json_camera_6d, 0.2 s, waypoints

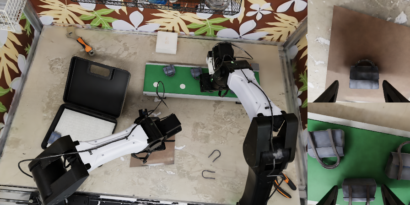R 225 -69 913, -4 11 99, 99 -10 5, 67. L -24 155 843, -6 29 96, 98 -14 11, 67. Camera 875, 1 -37 -93
{"right": {"position": [0.225, -0.069, 0.913], "rotation": [-0.106, -0.989, 0.105, 0.994, -0.101, 0.053], "gripper": 0.067}, "left": {"position": [-0.024, 0.155, 0.843], "rotation": [-0.169, -0.946, 0.276, 0.984, -0.144, 0.108], "gripper": 0.067}}

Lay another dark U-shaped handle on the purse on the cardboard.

{"right": {"position": [0.226, -0.076, 0.894], "rotation": [-0.103, -0.989, 0.105, 0.994, -0.098, 0.051], "gripper": 0.068}, "left": {"position": [-0.060, 0.140, 0.817], "rotation": [-0.290, -0.921, 0.260, 0.956, -0.265, 0.129], "gripper": 0.067}}
